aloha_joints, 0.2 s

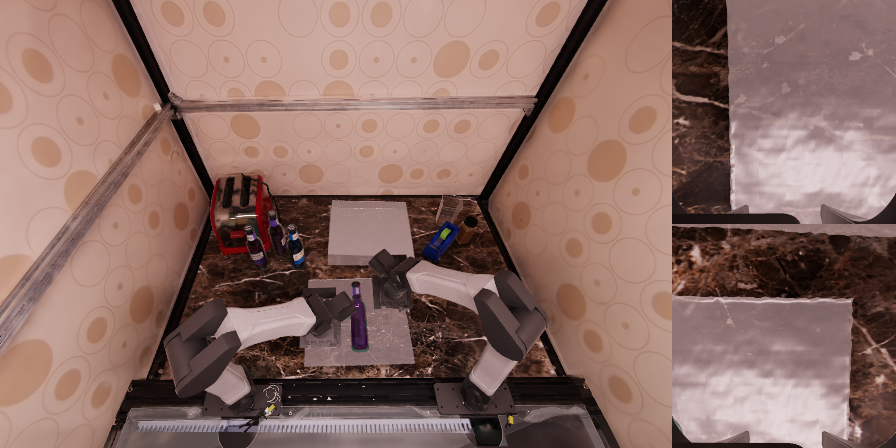R joints 39 100 61 -39 8 37, 239 -111 15, 24 0 -97, 2 -100 0, 62. L joints -57 88 47 -42 -13 -58, 133 101 15, 25 2 -97, 3 -100 -1, 63. Camera -125 62 876, 64 -1 -77, -1 -100 0
[-0.996, 1.535, 0.824, -0.738, -0.222, -1.007, 0.85, 0.676, 1.751, 1.056, -0.680, 0.144, 0.642, 0.84]

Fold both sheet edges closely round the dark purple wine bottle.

[-1.010, 1.573, 0.849, -0.739, -0.225, -1.022, 0.80, 0.703, 1.778, 1.077, -0.684, 0.159, 0.662, 0.79]
